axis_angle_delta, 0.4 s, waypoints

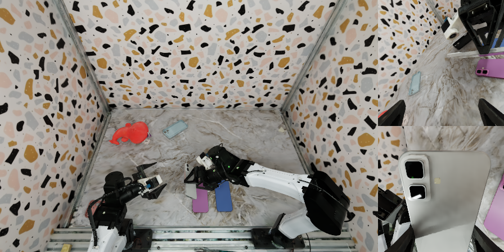R 184 40 134, -3 78 -63, 0 -63 -78, 71. L 201 177 178, 63 -74 -26, -72 -43 -54, 93. Camera -136 61 893, 64 -1 -77, -1 -100 1

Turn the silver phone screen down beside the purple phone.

right position: -0.6 1.4 -1.8; rotation: -1.00 -0.01 -0.08 10.9; gripper: 6.4
left position: -1.6 4.1 -1.3; rotation: -0.23 0.74 0.63 24.4; gripper: 9.4
